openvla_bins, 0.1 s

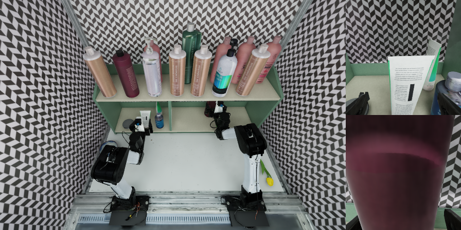R 287 -77 997, -9 -82 57, 100 -8 4, 93. L -189 38 894, 0 -79 61, 100 0 1, 88. Camera 899, -1 -63 -78

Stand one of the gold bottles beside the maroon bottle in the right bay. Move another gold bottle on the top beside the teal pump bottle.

129 135 117 130 128 129 255 127 133 125 125 128 128 239
